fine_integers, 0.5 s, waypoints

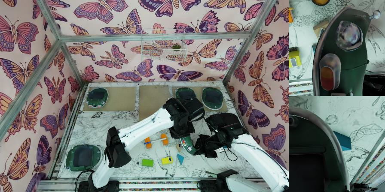R 141 -182 126, -2 47 -88, -100 -7 -1, 19. L 191 -114 209, 3 -29 -96, 13 -95 29, 11. Camera -116 61 883, 63 1 -77, -1 -100 -2
14112,-18194,12559,-20200,18805,4880,1933,19072,-11363,20915,28373,1881,161,1094

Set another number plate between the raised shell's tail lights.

13866,-18410,12453,-20296,19023,4808,0,19120,-10857,21886,28358,1932,163,0
